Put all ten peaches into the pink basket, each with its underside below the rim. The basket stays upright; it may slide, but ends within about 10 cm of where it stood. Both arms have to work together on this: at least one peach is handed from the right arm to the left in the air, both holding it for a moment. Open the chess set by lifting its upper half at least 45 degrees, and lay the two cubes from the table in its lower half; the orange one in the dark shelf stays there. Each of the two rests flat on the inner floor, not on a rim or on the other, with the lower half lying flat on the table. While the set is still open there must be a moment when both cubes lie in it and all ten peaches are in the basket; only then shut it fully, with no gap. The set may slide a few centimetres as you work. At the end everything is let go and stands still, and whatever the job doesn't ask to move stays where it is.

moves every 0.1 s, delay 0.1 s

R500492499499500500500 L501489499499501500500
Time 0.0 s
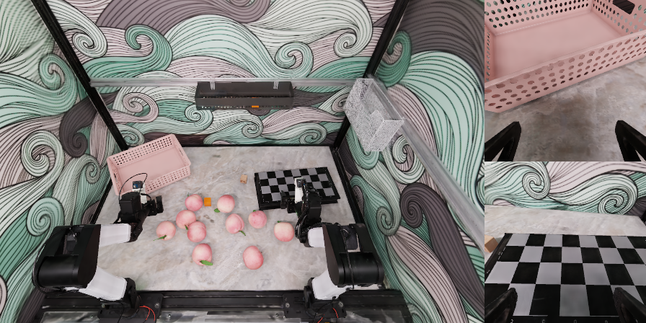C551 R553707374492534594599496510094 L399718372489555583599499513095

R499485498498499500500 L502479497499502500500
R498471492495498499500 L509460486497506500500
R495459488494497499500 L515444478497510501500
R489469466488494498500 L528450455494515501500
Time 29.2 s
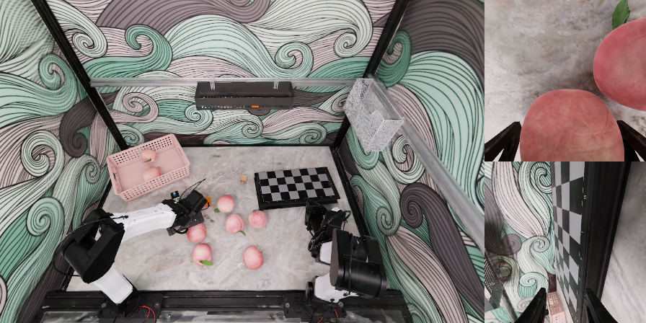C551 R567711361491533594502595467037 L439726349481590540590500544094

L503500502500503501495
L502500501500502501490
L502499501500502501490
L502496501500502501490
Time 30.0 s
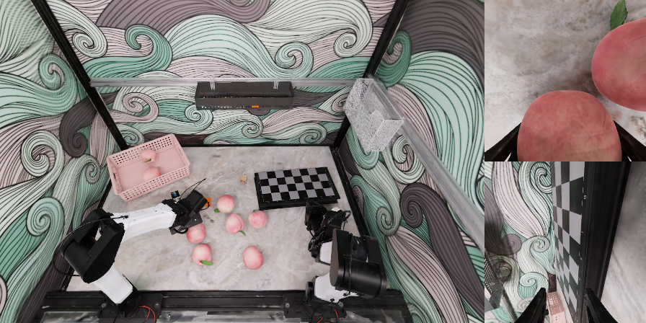C551 R567711361491533594502595467037 L440726350481590540590500544077

L504494503501502500495
L504494503501502500495
L504494504501502500495
L503495504501502500505
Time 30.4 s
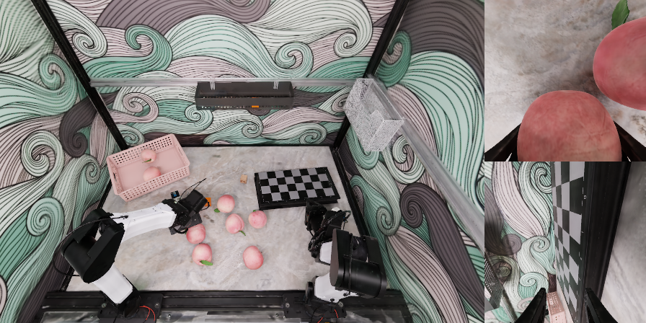C551 R567711361491533594502595467037 L439725349480590539590501543077

L503496503
L502497502
L501498501
hold
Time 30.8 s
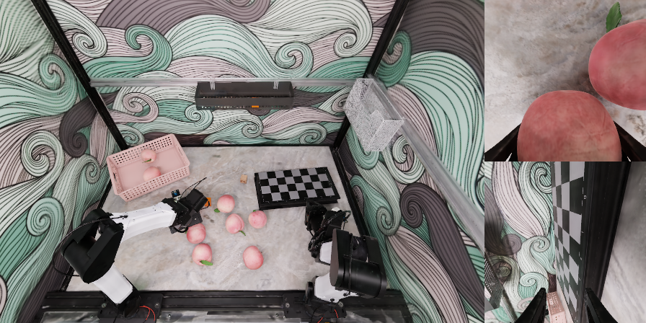C551 R567711361491533594502595467037 L440725350481590540591501542077

hold
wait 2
L495489503
L490477506501499500500
L483460510502499501500
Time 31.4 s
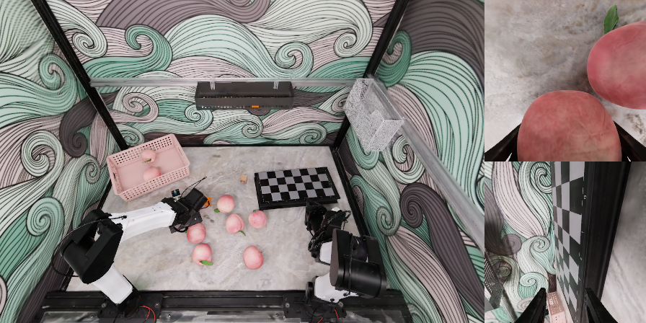C551 R567711361491533594503595467037 L440723350481590540591501542077

L477449512502498502500
L469444514501498503500
L463443515500498505500
L452453523500497507500
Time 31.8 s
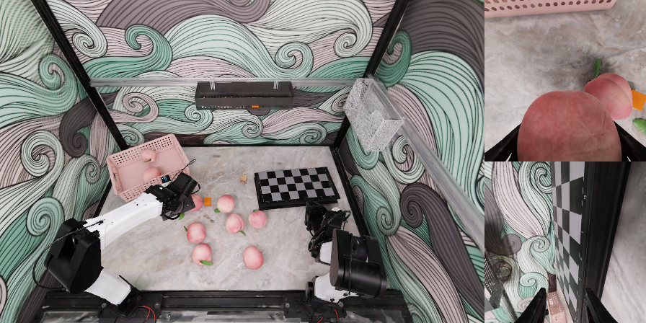C551 R567711361491533594502595467037 L434705357481587545589496545077

L445462531501497508500
L439482541502497509500
L438497550503497510500
L439511559504497510500
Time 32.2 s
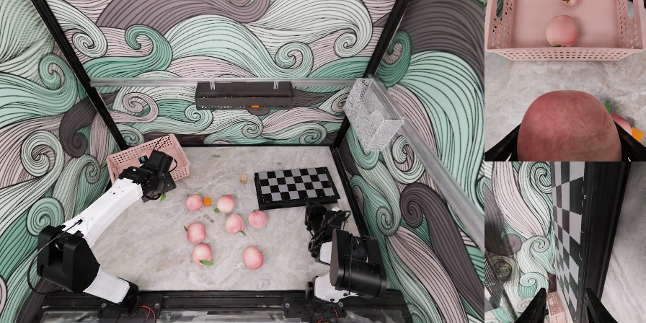C551 R567711361491533594503595467037 L415690368474584548585497552077

L440515567506497509500
L440511572510497509500
L440506576512497508500
L440504577513496508500
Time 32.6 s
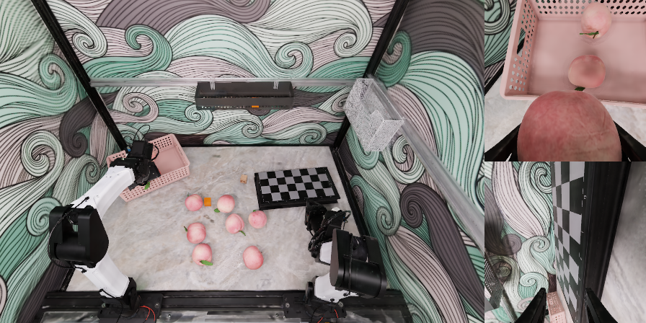C551 R567711361491533594503595467037 L394695385464580547582503558077

L439505577513496508500
L439508574513496508500
L438510572513495509500
L445522564512495508500
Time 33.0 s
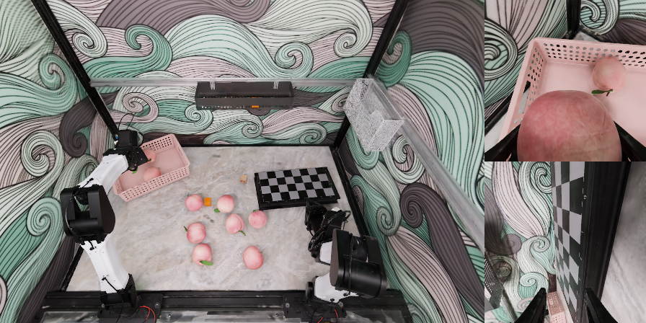C551 R567711361491533594503595467037 L374697407456573553578502563077

L451534556511495508500
L465548539508496506500
L474556528507497505500
L484551519507498504500
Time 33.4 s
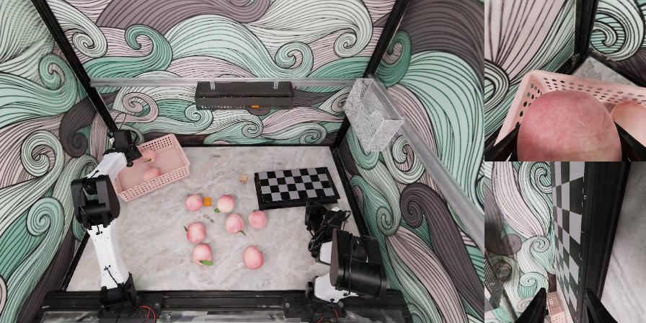C551 R567711361491533594502595467037 L360707421449566555574501567077

L488546514507498504500
L490541509506498503500
L491537507505498503500
L493527504504498502514
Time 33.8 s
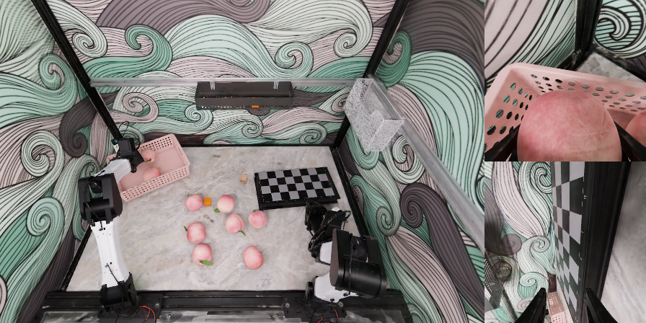C551 R567711361491533594502595467037 L357718424448563557574500568077

L494519503503498502512
L495515502502499502507
L496516501
L496518500
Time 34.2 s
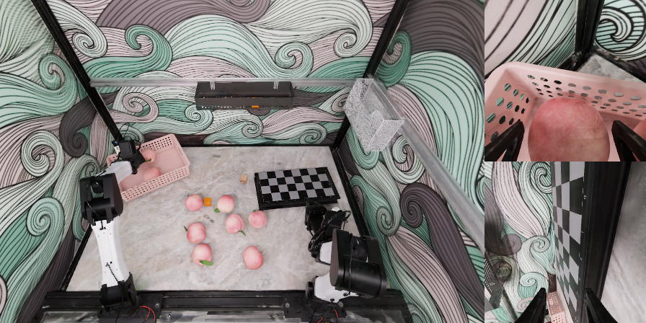C551 R567711361491533594503595467037 L357719425447561559573499568088

L496518499
L496519499
L497519498
L498516498
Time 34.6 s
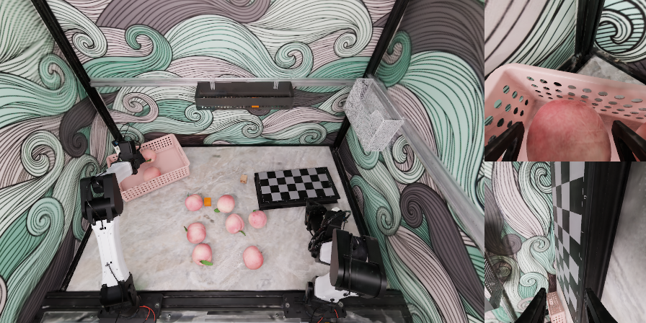C551 R567711361491533594503595467037 L356721426446560559573499568088

L499508499
hold
L500496501
L500496501
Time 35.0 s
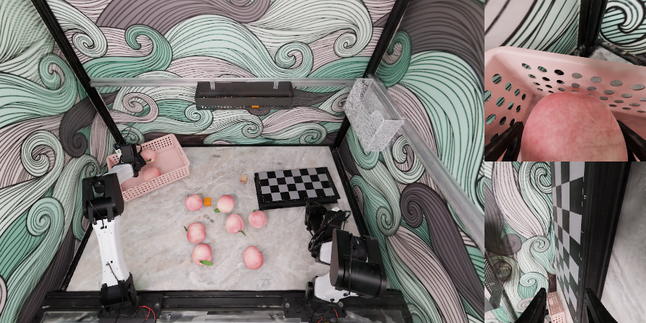C551 R567711361491533594502595467037 L356725425446561558573500568088

L500497500
L500498500
L500498500
L500498500
L500498500
L500498500
L500498500
L503483497
L506469493499499499500
L514449487499498498500
L520427483500498497500
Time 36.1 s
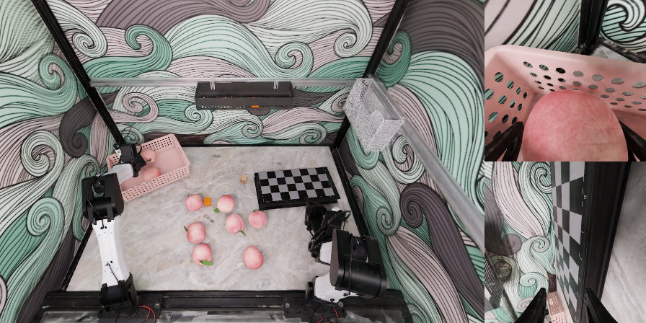C551 R567711361491533594503595467037 L356724424446562556573502569088

L534419475500496496500
L551424468498496494500
L567450460496495492500
L575474453493494491500
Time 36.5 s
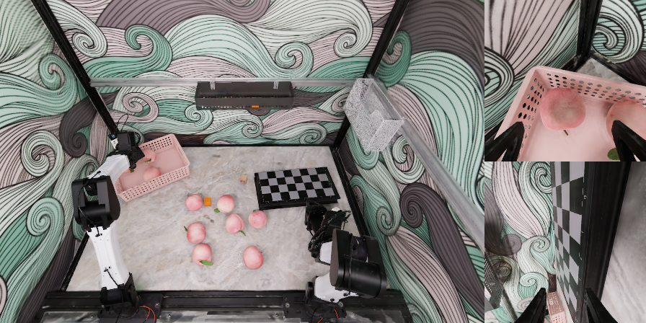C551 R567711361491533594503595467037 L365702418446564555571500570088

L576495447491492490506
L573507442489491490506
L571509441489490491500
L569505441491489491500
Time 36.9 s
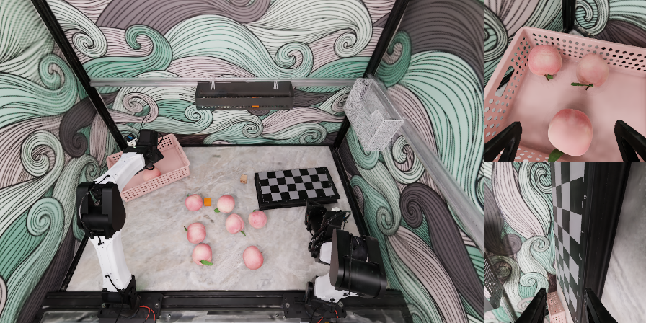C551 R567711361491533594502595467037 L392699406452572550570498571093

L568500441492489492500
L567499440492488492500
L566499439492488492500
L565497441492487492500
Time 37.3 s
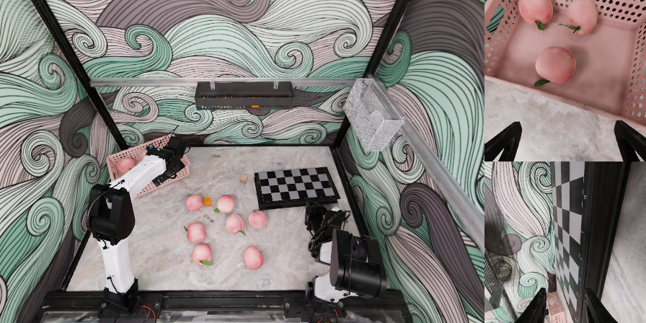C551 R567711361491533594503595467037 L417701391456580541567499574093

L566495443492487492500
L567498444491488492500
L555519449489488493500
L541536453487489495500
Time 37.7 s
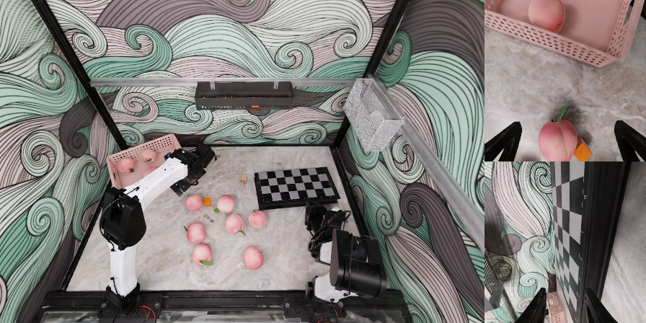C551 R567711361491533594503595467037 L442698378462584538563493578093

L518540466488490497500
L502536478491491499500
L495525485493493500500
L496516490495496500500
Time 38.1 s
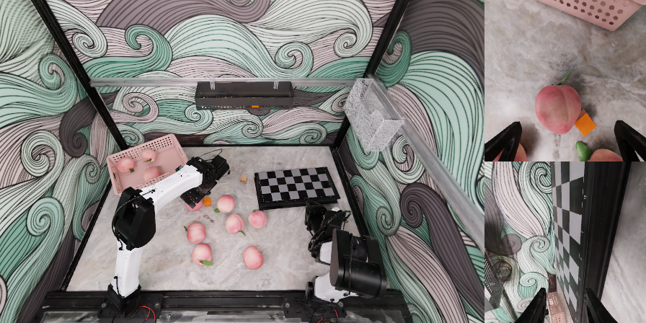C551 R567711361491533594503595467037 L450708370464588530558496581093

L497510492496497501500
L497508491495498501500
L496507490495498502500
L496507490495498502500
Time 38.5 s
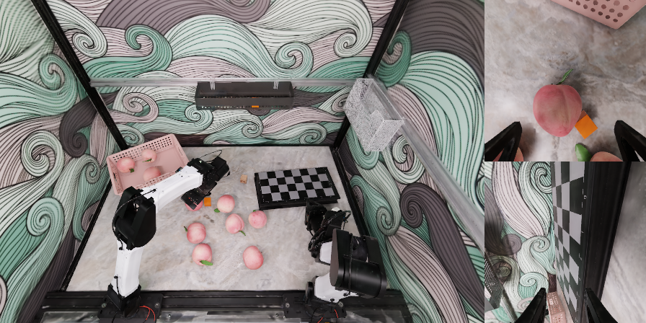C551 R567711361491533594502595467037 L450709370464589530557495582093

L496507491495498502500
L496506491495499502500
L496504493496499502500
L497501495
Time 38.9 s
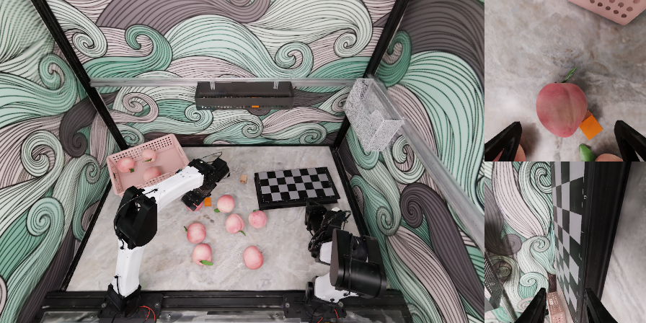C551 R567711361491533594503595467037 L450711369463589526555498583093

L499500498
hold
hold
hold
